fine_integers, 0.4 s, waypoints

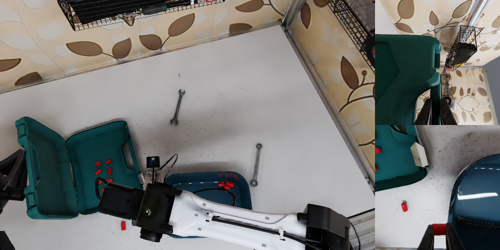R 225 65 100, 13 11 -99, -20 -97 -13, 15. L 406 310 214, 73 -68 5, 0 7 100, 14. Camera 159 -4 768, 35 -10 -93, -29 -96 0
22511,6505,10001,-29960,3195,-1765,1521,40594,31034,21406,14110,6556,6197,1402

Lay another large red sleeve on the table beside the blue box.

22929,14053,5265,-29184,1184,-1503,0,40580,31023,21409,14116,6536,6210,0
